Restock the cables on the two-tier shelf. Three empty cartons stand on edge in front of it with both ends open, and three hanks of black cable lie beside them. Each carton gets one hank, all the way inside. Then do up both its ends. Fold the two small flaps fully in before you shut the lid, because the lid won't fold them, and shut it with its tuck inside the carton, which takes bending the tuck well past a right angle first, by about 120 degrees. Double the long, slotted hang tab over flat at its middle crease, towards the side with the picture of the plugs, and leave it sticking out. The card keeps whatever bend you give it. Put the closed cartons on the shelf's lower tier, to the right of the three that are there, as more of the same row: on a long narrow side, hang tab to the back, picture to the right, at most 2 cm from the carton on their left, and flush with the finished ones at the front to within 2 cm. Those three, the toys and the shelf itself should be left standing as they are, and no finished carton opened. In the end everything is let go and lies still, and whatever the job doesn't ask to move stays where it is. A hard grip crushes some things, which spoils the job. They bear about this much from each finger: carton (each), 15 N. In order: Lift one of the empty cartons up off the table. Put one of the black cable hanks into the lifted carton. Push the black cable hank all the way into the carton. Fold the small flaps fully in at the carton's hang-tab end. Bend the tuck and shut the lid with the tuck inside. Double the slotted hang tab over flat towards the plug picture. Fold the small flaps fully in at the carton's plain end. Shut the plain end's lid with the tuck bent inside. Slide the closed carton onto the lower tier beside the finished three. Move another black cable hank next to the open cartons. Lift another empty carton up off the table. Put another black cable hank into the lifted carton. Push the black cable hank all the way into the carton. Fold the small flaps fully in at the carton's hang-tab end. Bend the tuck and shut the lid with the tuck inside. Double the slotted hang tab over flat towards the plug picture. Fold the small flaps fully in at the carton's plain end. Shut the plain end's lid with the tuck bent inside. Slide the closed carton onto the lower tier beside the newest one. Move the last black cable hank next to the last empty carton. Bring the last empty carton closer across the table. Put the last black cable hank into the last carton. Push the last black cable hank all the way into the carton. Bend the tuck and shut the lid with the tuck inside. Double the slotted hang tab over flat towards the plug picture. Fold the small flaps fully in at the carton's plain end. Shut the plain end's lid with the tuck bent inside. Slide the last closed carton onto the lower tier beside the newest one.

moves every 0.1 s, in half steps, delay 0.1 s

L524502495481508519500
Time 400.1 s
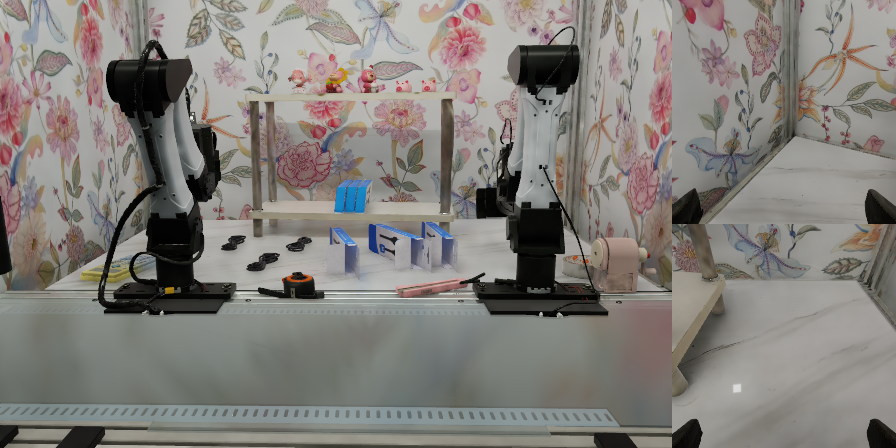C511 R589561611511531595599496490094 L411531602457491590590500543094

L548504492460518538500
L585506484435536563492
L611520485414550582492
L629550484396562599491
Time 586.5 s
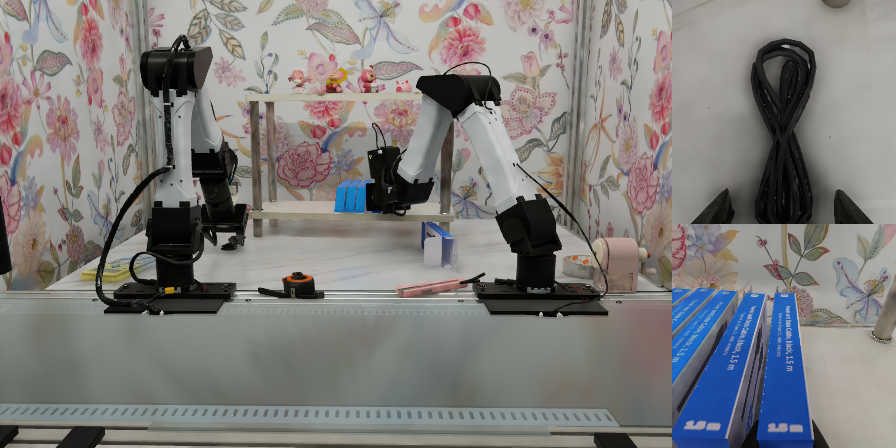C511 R528558639512516598599494488023 L434582615505583556600500492045

L500500500500500500483
L500502500500500500483
L500500500500500500483
hold
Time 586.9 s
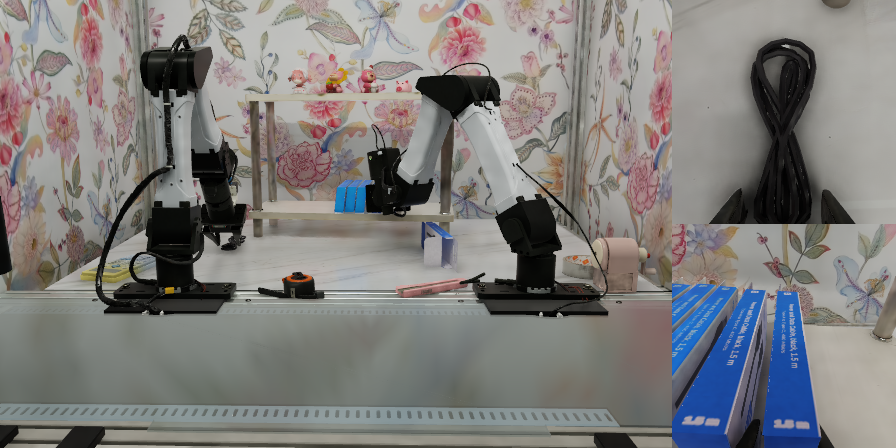C511 R528559639513516598599493488026 L434582615505583556600500492044

R500494492
R499490484500502500500
R501484468 L504484494500504504490
R498480454498504500500 L507466488500506506490
R495472426496502496500 L529442479500534506490
R496460410496502496500 L551420474500560506490
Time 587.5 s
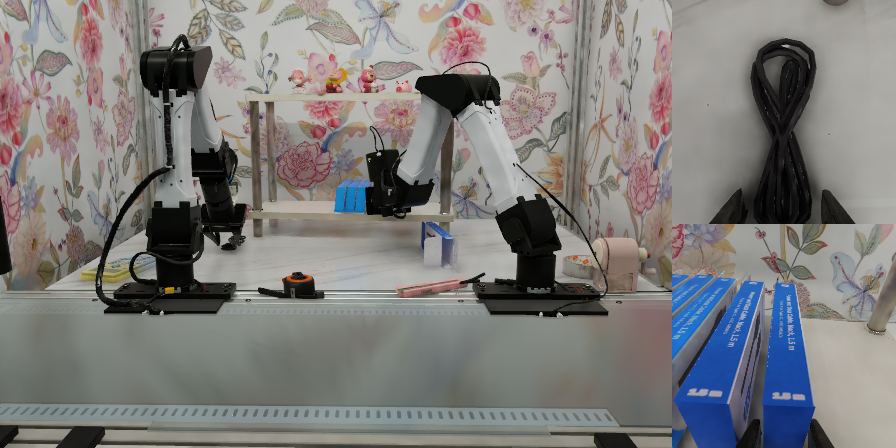C511 R528559635514518597599491488026 L435581614505583555600500491044

R503472390482498491500 L577416476504588504490
R511490381467496485500 L599424479504606502490
R534504362441492487509 L613444475502618502490
R557516345421490488509 L623458470502624500490
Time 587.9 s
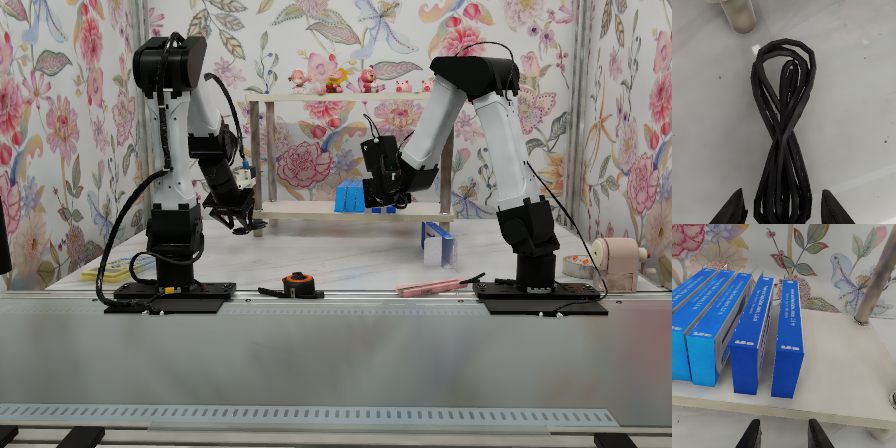C511 R526552618511526596599486493030 L447570612527583549586502449044

R575522338414490496517 L625474468500626500490
R582536334408488502512 L625488466498626500490
R585554336406488504516 L622498462498626498490
R585558340406488506510 L618502463500626496490
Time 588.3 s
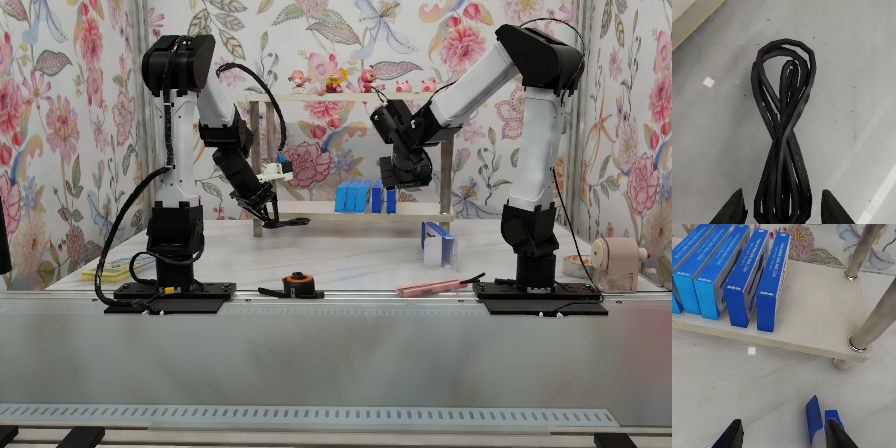C511 R533547600504552585599489503049 L463569611547584529550502413044

R581560356412490508505 L612514461500626494490
R580558366418492510500 L604522457500626494490
R558550401438494507500 L586542458494586494490
R539540432458496504500 L570556457490548494490
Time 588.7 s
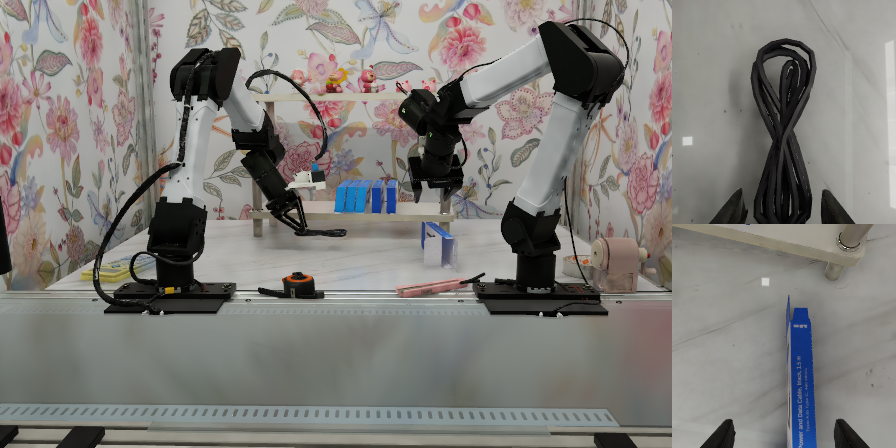C511 R547554583497581559600497509056 L483575610554584496487504401044

R518530453474494501500 L540542460490522494490
R510520465484496499500 L523526475492512494490
R509516472488496499500 L511508485496508492490
R511514473490498498500 L505504488496506494490
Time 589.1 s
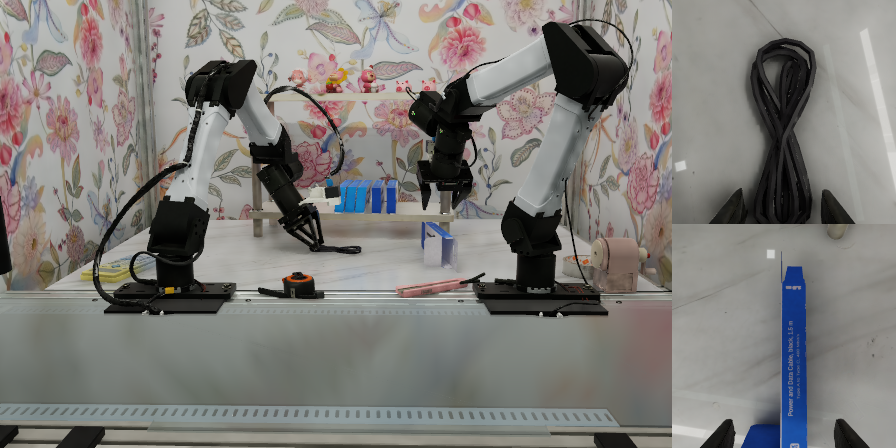C511 R547556580495585552599499510056 L488581607554584489479500402044

R511512475490498498500 L503502486496504496490
R513512475490498496500 L503502484494504496490
R511510479492498496500 L501502484494504498490
R509508486 L499502484494504498490
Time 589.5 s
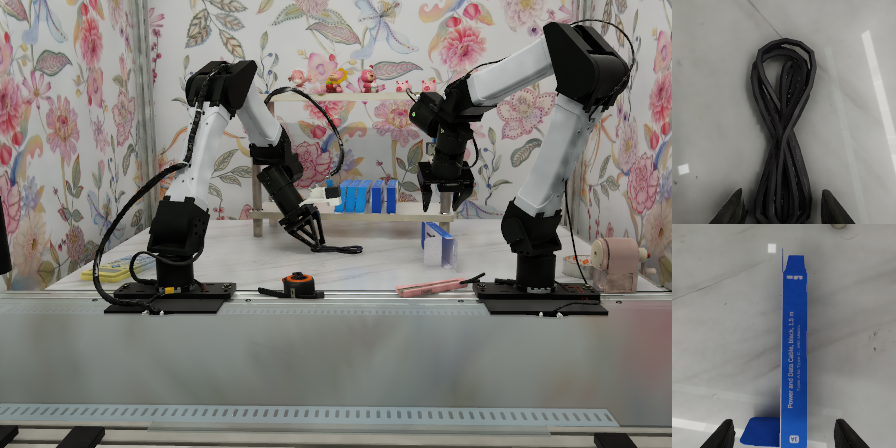C511 R548557578495586550599499511056 L488582607555583490479501402044

R506504494 L499500486494504498490
L501500488494504498490
L502500490494502498490
L500500492
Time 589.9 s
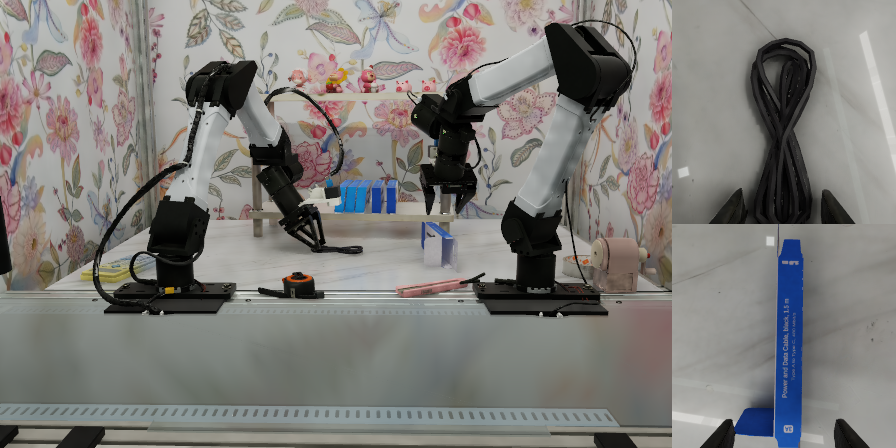C511 R549557577496588548599498511056 L488582606555582488478501403044

hold
hold
hold
hold
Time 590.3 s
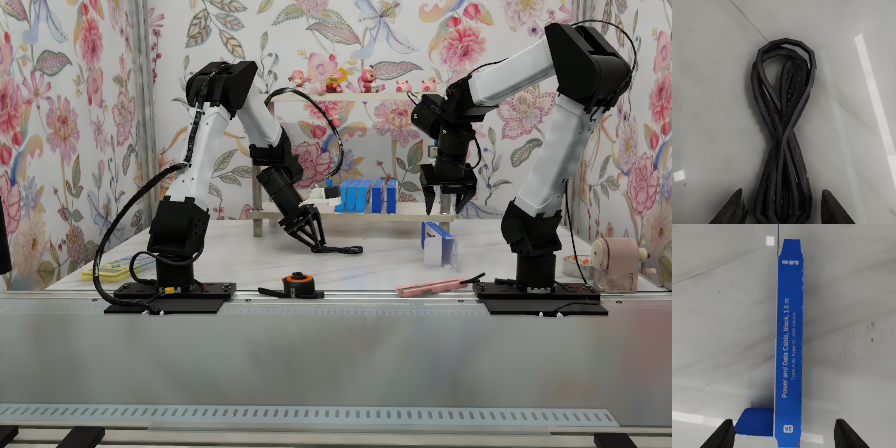C511 R549557577496588548599498512056 L488582605556582486477500403044

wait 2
L500500502500500502516
L500500502500500502516
L500500502500500502514
L500496508
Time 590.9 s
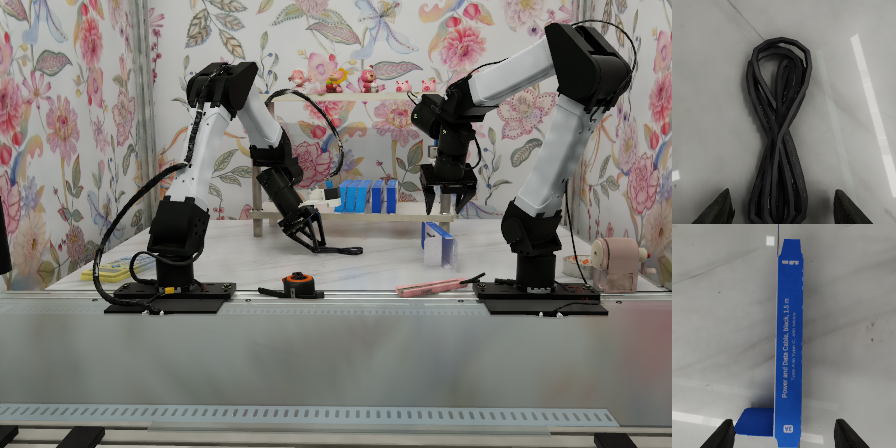C511 R549557577496588548599498512056 L488583604555582484477497403059

L502492510
L500494508
R495506520504502504500 L492466504506502500500
R490514539508502508500 L484436503508504500500
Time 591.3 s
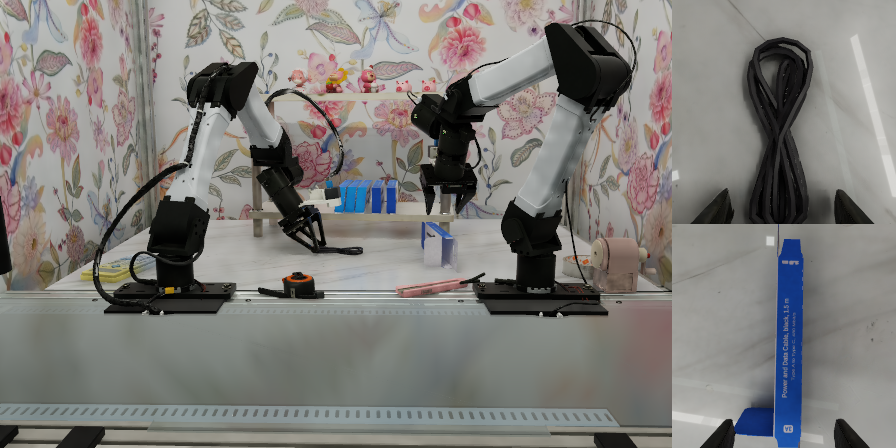C511 R549557577496587549599498511056 L488582604555582485477497403059

R490530550508502508500 L450396496510504504500
R488544549506500506500 L415362490512504509500
R488552545 L375356480513502517500
R486554543504498504500 L354370469511502526500
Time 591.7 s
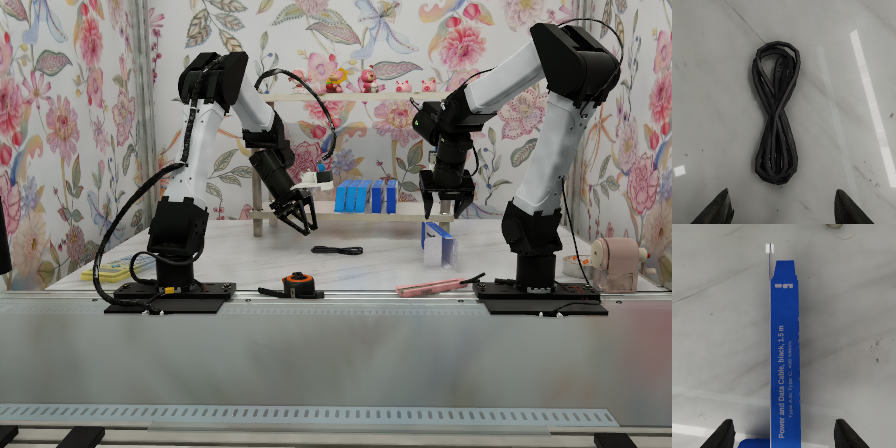C511 R549562583496586550600500509056 L481569605553584488477501403059

R490556539502496502490 L344400451503504530496
R492558534502496502490 L337420443500506534500
R495546520500496500492 L333430442500506534495
R498536508498498500500 L331432440500506536500
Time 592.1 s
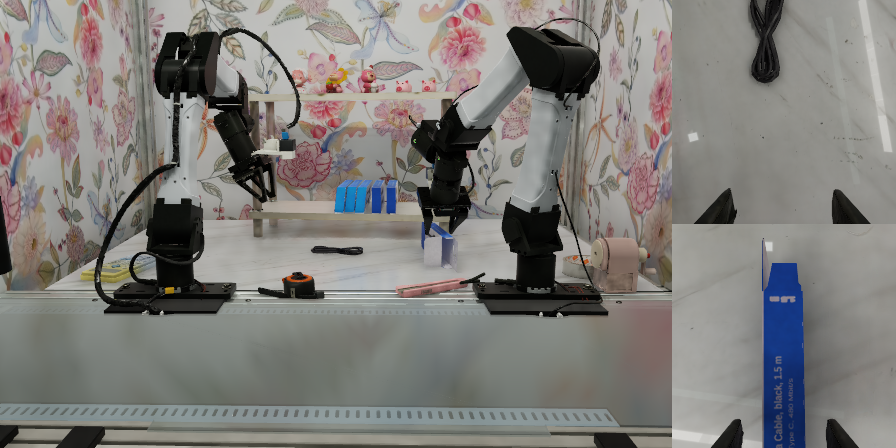C511 R549572589497587549600499509046 L453552603541591494480503402055

R496518504 L331432440502506534500
R498512500 L333434440502506534500
R498512496 L367448446499504528500
R498512496 L406462452497502522500
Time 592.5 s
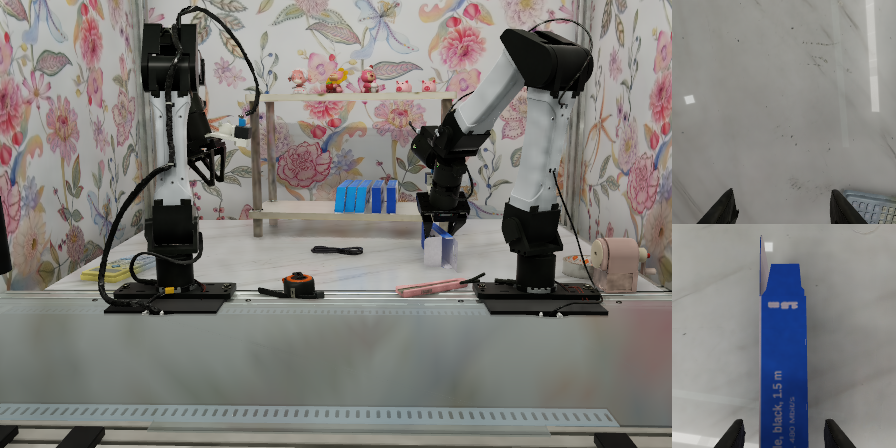C511 R549573590496586550600499509045 L429544599528596498483503401054

R500512494 L452476462495504514500
R500512494 L483484471496506508500
R500512494 L495486478498504506500
R500508496 L497486482
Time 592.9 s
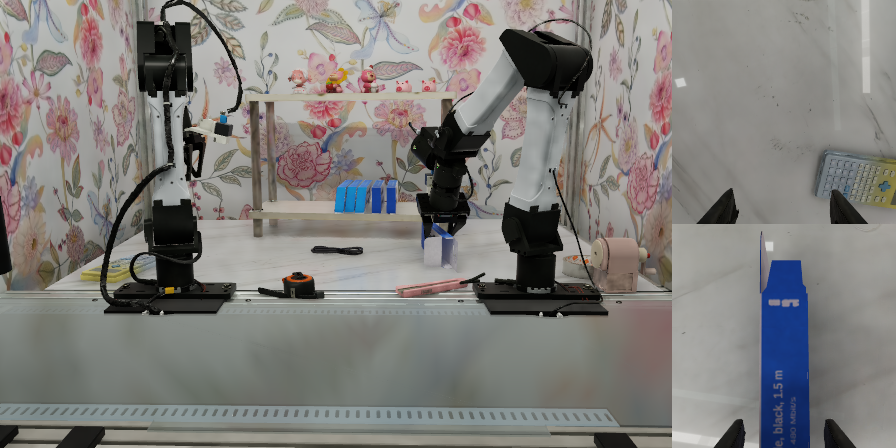C511 R549574589496587550600499509045 L421542596522597496483500401054

L499486484
L499486484
L501486488
L500492490
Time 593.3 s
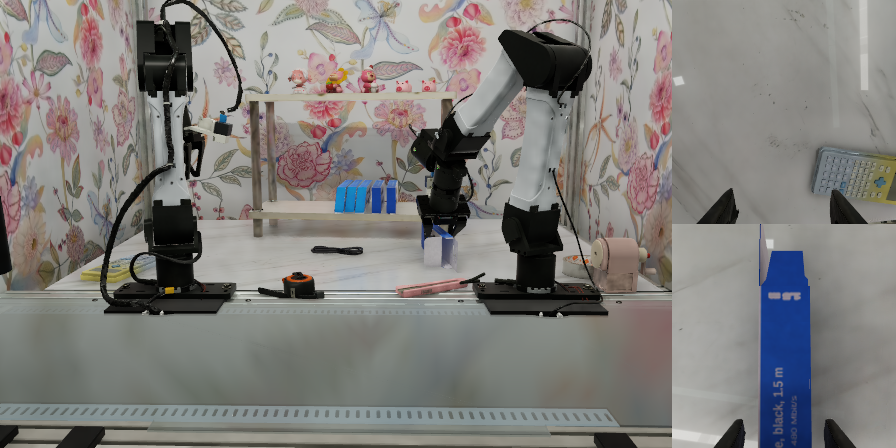C511 R549575589496587549600499509045 L420541595521598496483500401054

L500498496
hold
hold
hold
R500500500500500498476
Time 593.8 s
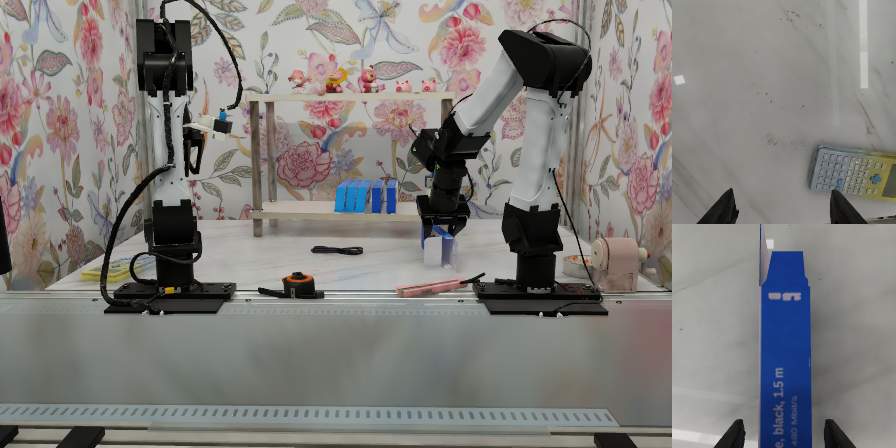C511 R549575589496587549600499510045 L420540594520598496482500402054

R500500500500500498476
R500500500500500500487
hold
hold
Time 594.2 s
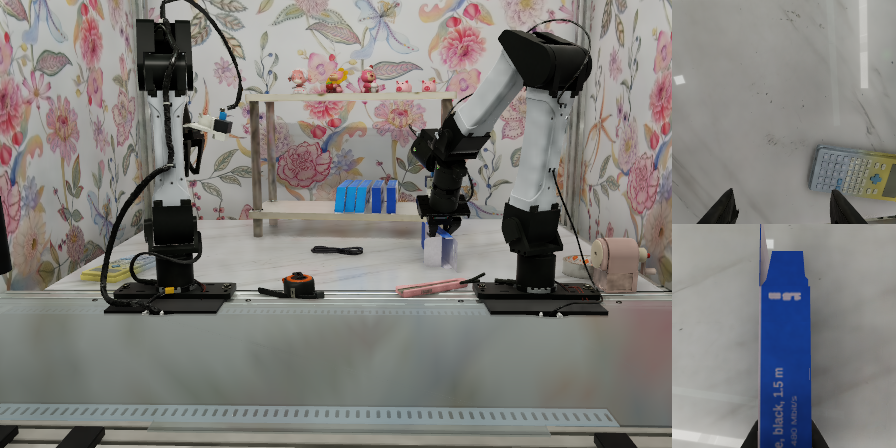C511 R549575589496587549600499510022 L420540594520598496482500402054

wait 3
R502484492496500496500
R501468482492500492500
R467438483492494494500
R431412487498488498500
R394408493502474504500
R381424491502462506500
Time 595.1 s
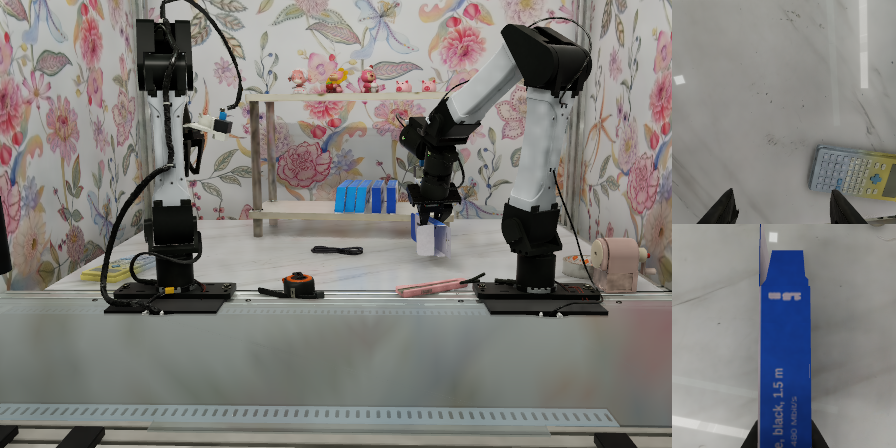C511 R541566588494588547599498517022 L420540594520598496482500402054

R379452488498456502500
R375470484496450500500
R367476482496444500500
R363476482498442500500
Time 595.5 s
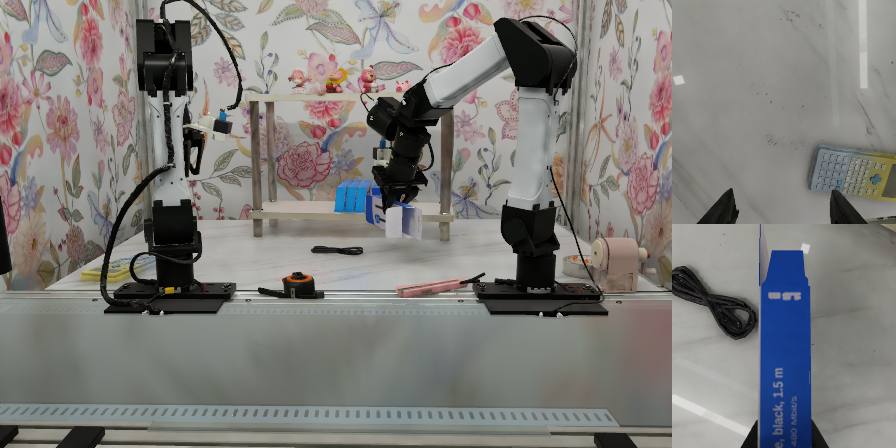C511 R521559587481587545592500539022 L420540594520598496482499402054

R361482482498440502500
R361488482498440502500
R363496480498438502500
R361500478498438502500
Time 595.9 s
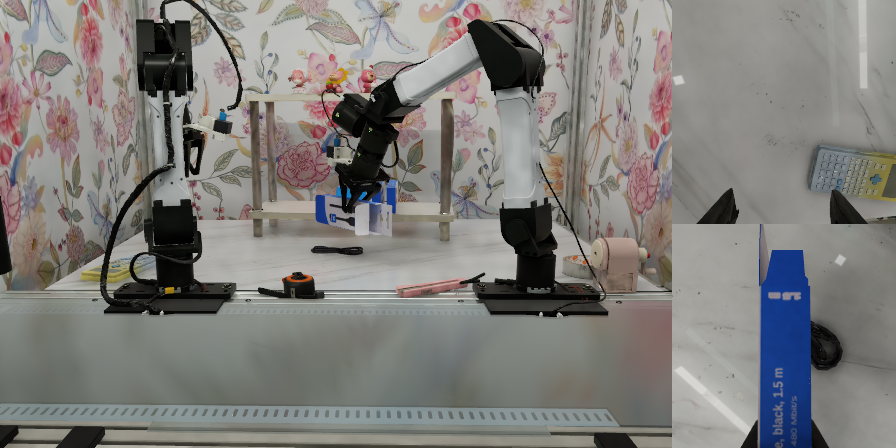C511 R499558585469588537577501564022 L420540594520598496482499402054

R363506480500438502500
R365512480502438500500
R367524486504452502500
R369532488504466502500
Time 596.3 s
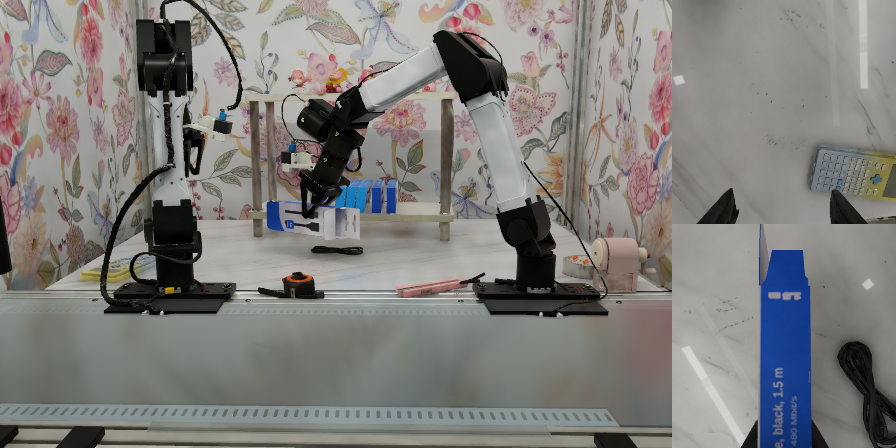C511 R478561584460587527555500583022 L420540594520598496482500402054

R383556487502480502500
R397572489502490504500
R437560489500496504500
R468538493498500504500
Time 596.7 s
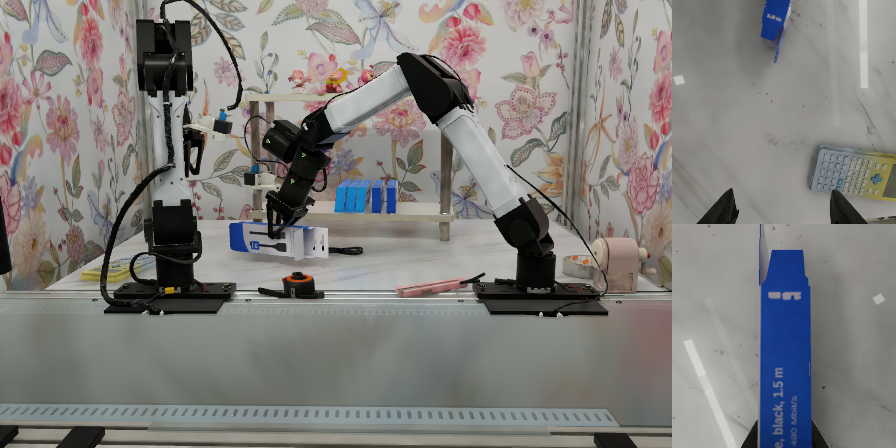C511 R460575580459589521544499590022 L420540594520598496482500402054

R480502503500502506500
R486498501
R488500501
R488500501
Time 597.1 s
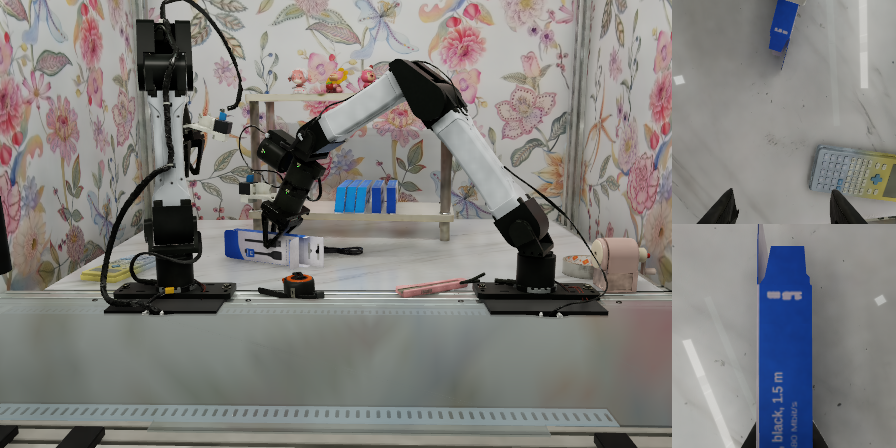C511 R460576581458588522544499590022 L420540594520598496482500402054

R488500499
R488500499
R488498501
R490498498
R492498498
R496498498
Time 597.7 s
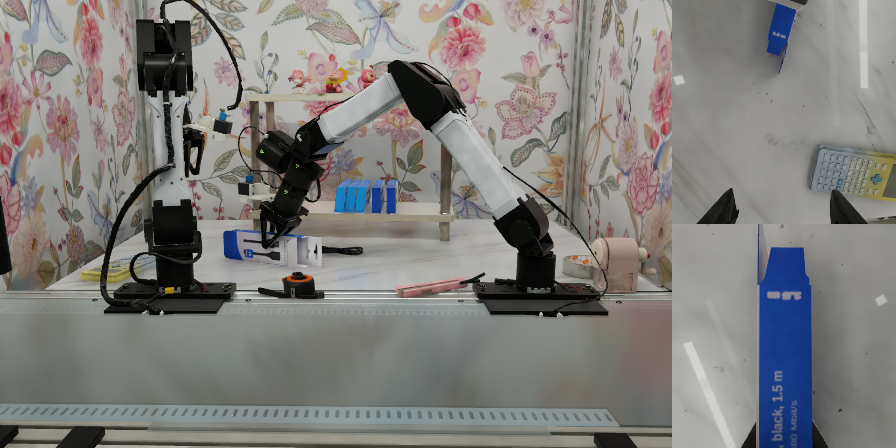C511 R459576581457588522545499589021 L420540594520598496482500402054

R498498498
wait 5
R500500500
R500500500500500500540
R500500500500500500540
